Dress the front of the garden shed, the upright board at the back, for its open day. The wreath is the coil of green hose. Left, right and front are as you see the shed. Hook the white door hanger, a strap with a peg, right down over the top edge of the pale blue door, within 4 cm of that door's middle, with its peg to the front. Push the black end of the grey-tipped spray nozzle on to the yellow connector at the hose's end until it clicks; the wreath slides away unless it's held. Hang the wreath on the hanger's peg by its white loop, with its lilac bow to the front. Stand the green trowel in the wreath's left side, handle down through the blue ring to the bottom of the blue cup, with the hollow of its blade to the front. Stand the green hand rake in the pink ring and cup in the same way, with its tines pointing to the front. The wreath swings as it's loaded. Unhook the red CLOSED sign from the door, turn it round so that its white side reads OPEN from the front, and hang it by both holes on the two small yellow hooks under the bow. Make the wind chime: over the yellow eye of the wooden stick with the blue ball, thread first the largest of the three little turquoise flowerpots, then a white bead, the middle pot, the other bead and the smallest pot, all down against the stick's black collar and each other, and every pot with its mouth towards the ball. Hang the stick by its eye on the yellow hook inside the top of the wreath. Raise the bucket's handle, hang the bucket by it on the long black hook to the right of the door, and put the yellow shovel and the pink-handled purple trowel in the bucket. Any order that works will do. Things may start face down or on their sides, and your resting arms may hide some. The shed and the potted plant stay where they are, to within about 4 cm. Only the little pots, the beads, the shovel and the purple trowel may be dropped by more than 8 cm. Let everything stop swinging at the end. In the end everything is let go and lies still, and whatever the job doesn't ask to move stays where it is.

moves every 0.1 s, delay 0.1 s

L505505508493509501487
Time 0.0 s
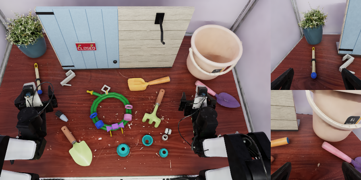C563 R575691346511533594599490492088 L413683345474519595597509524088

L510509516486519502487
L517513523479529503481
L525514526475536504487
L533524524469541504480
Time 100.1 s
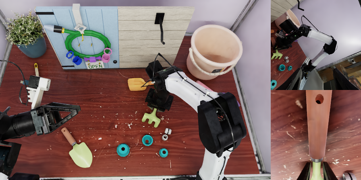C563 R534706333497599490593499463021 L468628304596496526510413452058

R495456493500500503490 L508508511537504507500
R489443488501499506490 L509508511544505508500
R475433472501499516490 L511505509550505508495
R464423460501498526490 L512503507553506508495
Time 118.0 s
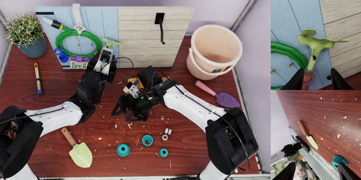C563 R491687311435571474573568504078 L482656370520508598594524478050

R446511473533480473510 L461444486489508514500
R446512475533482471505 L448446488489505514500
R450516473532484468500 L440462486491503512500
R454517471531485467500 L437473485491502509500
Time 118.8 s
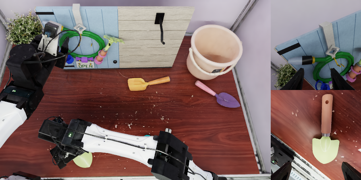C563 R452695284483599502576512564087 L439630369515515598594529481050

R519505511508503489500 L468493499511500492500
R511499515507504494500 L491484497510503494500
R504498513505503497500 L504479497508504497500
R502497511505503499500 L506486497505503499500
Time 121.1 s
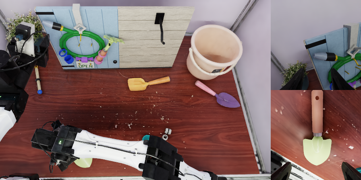C563 R457695287493599510578500562087 L430628369516504599596524484050

R499519505499500501500 L500502500
R499521506 L500502500
R496518507
R493515505500499504500
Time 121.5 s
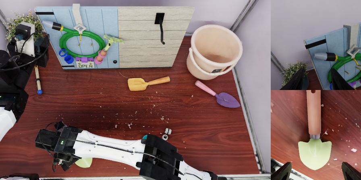C563 R458702288494599509579499561087 L430628369516504599596524484050

R493514503500499503500
R494510502
R494506502
R495506502
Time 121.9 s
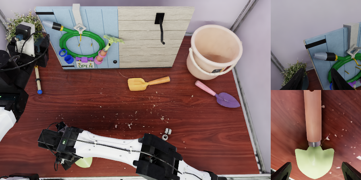C563 R457705288492599509579500562087 L430628369516504599596524484050

R496508502
R498509502
R498509502
R499509502
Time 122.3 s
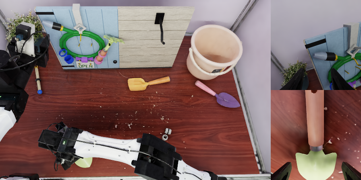C563 R456707289492599509579501562087 L430628369516505599596524484050

R498506502
R498504501
R498502501
R499501501
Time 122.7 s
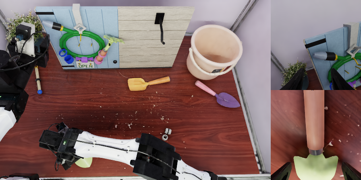C563 R456709289492599509579501562087 L430628369516505599596524484050

R499501501499499501490
R499501501499499501490
R499501501500499500494
hold
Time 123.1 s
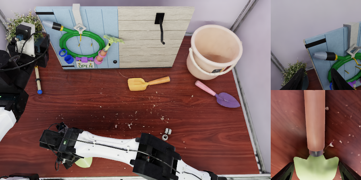C563 R456709289491599509579502562078 L430628369516505599596524484050

hold
hold
R499498500500500501460
R499498500500500501460
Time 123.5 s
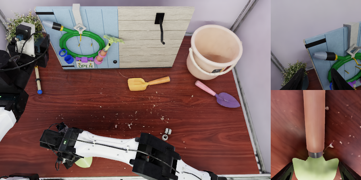C563 R456709289492599509578501562070 L430628369516505599596524484050

R499498500500500501460
R499498500500500501460
R499498500500500501460
R499498500
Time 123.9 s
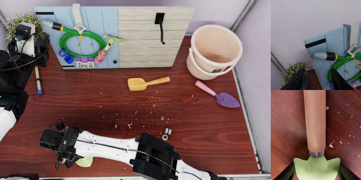C563 R456709289491599508578502562070 L430628369516505599596524484050

R499498500
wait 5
R500483499
R499467497
R502452492500503500490 L511506485504508502500
R502440487501506501490 L522513469508516505500
R516435475500518502490 L535516457515525510500
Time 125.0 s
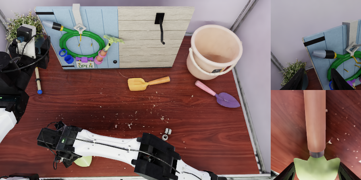C563 R455703289492599508579502561070 L432635366520507598595525479050

R527431462500528503490 L544504453523532514500
R540429465497537508490 L548494455529535517500
R548431476494543511490 L548491455532536519500
R552440498487544515490 L547490453535536519500
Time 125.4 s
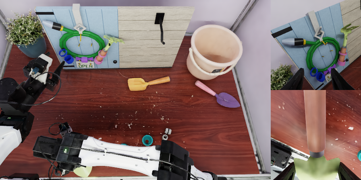C563 R465684278488599508592508538070 L445644353549498587580541456050

R547446514482543519490 L546494452536536520500
R538452528476536524490 L546501451535536519500
R527454534473529529490 L546504449534536519500
R511450539472518534490 L546500452530534514500
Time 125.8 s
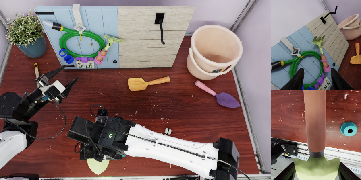C563 R482669287471596497595529494070 L457647340576488564554567448050

R500446542472510538490 L546498455526532511500
R490445541476502538490 L533496468518522507500
R485443538481496537490 L517496481512513504500
R481443535486492535490 L506496492507506501500
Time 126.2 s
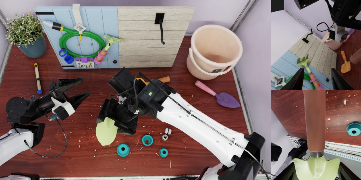C563 R486657305441579483579553468070 L469647330591485540534580451050

R482448536487490533490 L503498497504503501500
R488455536487491530490 L502499499
R493458538487492528490 L502499500
R495468520491493521490
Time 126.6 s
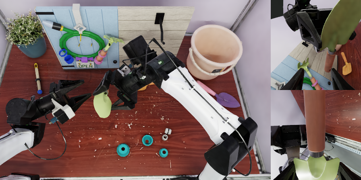C563 R482645322422557474562569463070 L469646329592485537533582454050

R495476503494493514490
R496484490496493509490
R495486489497494507490
R494488492498495506490
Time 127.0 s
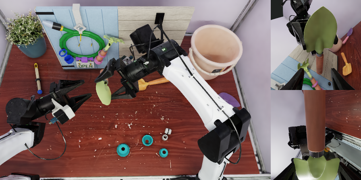C563 R483642325418549470557572461070 L469646329592485537532583454050

R495490494499496505490
R495492495499497504490 L500502501
R496496496499498502490 L500502501
R497499497
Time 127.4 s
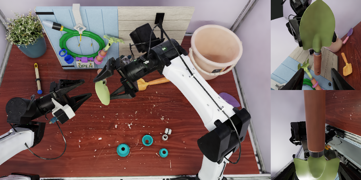C563 R482639323417545467555574462070 L469646329592485537532583454050

hold
hold
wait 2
L510498505
L518496509
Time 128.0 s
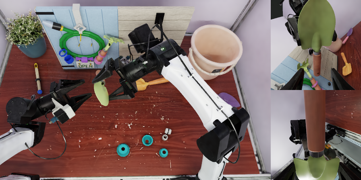C563 R481639323417545466555574462070 L470646329592485536532583453050

L519496511
L515497513499497499500
L512499512499496499500
L511499511499496499500
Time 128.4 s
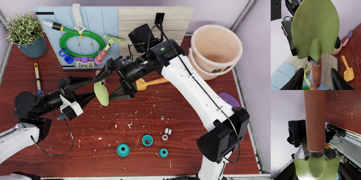C563 R481639323417545466555574462070 L477645331593485534531582452050

L506498509500496500500
L504498509500496500500
L504498508500497500500
L507498507
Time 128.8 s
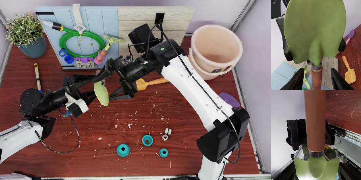C563 R481639323417545466555574462070 L480644333592485535531582453050

L506499506
L505499506
L505498506
L503498505
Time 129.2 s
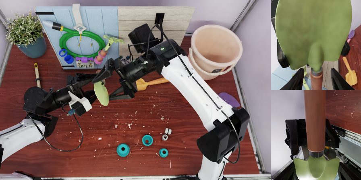C563 R481639323417545466555574462070 L482644334592485535531582452050

L501499504
L499500504
L499500503
L499499503500498499478
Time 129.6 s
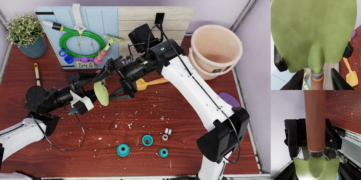C563 R481639323417545466555574462070 L483644334592485536531582452050

L499498503501498499478
L499498502501499499489
L499498501
L499497500
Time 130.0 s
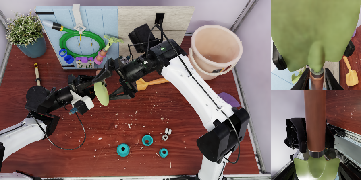C563 R481639323417545466555574462070 L483644335592486537532582452029

L499497500
L499498500501500500471
L499499500500500500471
L499499500500499500479
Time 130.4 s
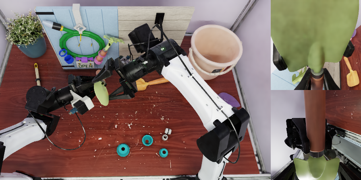C563 R481639323417545467555574462070 L483644335592485536532582453021

L499499500500499500479
L499499500500499500479
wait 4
R500500500500500500518
R500500500500500500518
R500500500500500500516
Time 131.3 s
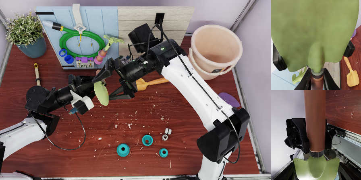C563 R481639323417545467555574462086 L482644336591485538533582453021

L500499498
L501499497
L501499497
L501500497
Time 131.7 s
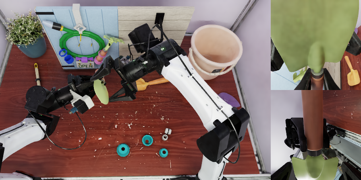C563 R481639323417545467555574462086 L482644336591485538533582453021

L501500498
R516493506 L501501498
R531485512 L501501498
R530481515512497500500 L501500498
R526485516521495500500
R512496515531492498500 L493498505491492494490
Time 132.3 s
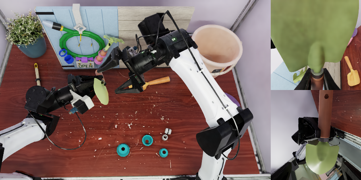C563 R489631329416546473553580472086 L482644335591485538533582453021

R502504519539491497500 L484497512482483489490
R501510535544494495500 L471493521474475481490
R501512548549496494500 L461490529469470476490
R500508553547499492500 L451489538467469470490
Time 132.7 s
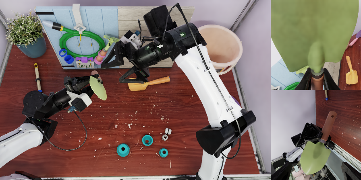C563 R490631335418556487556583507086 L477641338581481555551569448021

R499504554545502492500 L444490543466469466490
R499502540532502494500 L437491550467471462490
R499503527520502496500 L430490557469472460490
R499504514511501497500 L428489564472475459490
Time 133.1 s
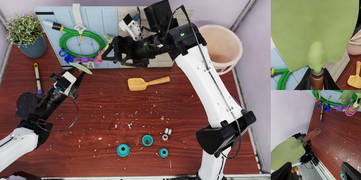C563 R490631347421561508560573533086 L461638349556481581581531451021

R499504508506500498500 L430491569475477460490
R499504505504500498500 L439506565477482466490
R498504504503500499500 L448518558479485471490
R498503503 L458523547482488477490
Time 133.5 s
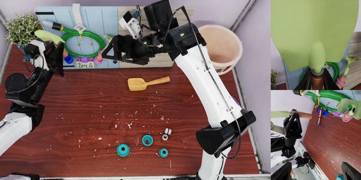C563 R490631348422562511561571536086 L441636368531484594594493468021

R499503502 L464522541485489481490
L475514527490493487490
L485507516495495492490
L491502509498497495490
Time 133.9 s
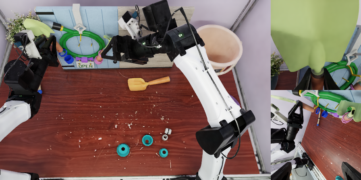C563 R489632349422562512561570537086 L434642377522493597594476477021

L494500507500498497490
L494499507500498498490
L494499507
L494499506
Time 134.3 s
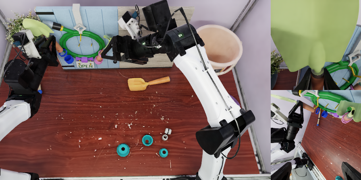C563 R489632349422562512561570537086 L434642377522493597594474477021

L495499504
L497499502
hold
hold
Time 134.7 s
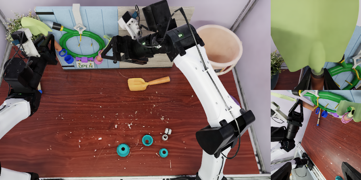C563 R489632349422562512561570537086 L432642378520493598594473479021

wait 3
L503503500
L505506499
L507508499501500501490
L509507498
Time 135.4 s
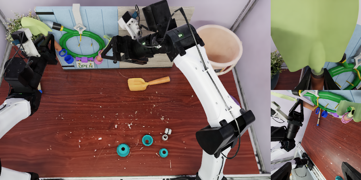C563 R489632349422562512561570537086 L432643379519493598594473480021

L507506497
L509508496501501502490
L510511495
L510513495
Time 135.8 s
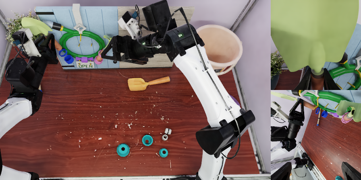C563 R489632349422562512561570537086 L432643379518491598594473480021

L509513495
L508510495
L506507495
L507508495
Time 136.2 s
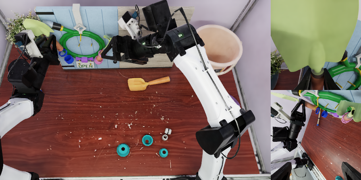C563 R489632349422562512561570537086 L433644379518492598594474480021

L507508495
L507509495
L506507496
L503503498
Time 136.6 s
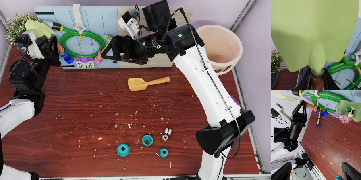C563 R489632349422562512561570537086 L434646378519493598594474480021

hold
hold
hold
hold
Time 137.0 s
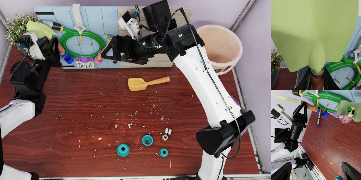C563 R490632349422562512561570537086 L434646378519492598595475479021

hold
L501503500
L501504500
L502506500
L502507500
L502509500
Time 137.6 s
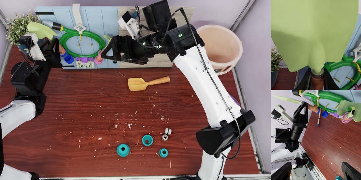C563 R489632349422562512561570537086 L435647378520492598595475479021

L503512500
L503515501
L503516501
L503515501
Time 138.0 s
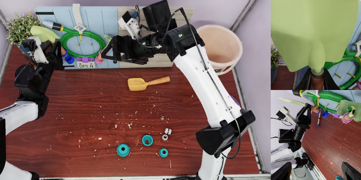C563 R489632349422562512561570537086 L436652378520494598595475479021

L503512501
L502506500
L502504500
L501503500
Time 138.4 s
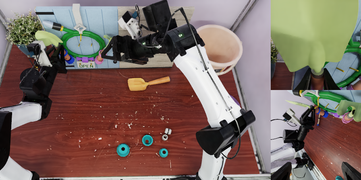C563 R489632349422562512561570537086 L437657378520494598595475479021

L501506501
L501507501
L501507501
L502507500
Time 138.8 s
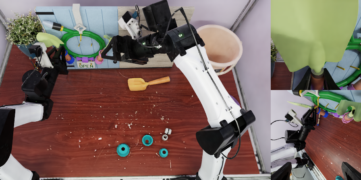C563 R489632349422562511561570537086 L438659378520493598595475479021

L501505500
L501503500
hold
hold
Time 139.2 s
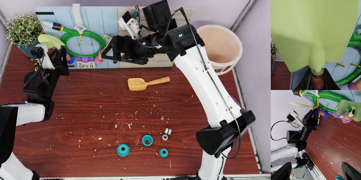C563 R489632349422562511561570537086 L438660378520493598595475479021

hold
hold
hold
hold
L500501501500500501530
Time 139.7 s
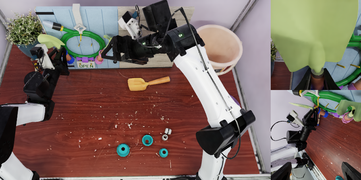C563 R489632349422562511561570537086 L438660378519492598595475479021

L500501501500500501530
L500500500500500501524
L500502501
L500502501
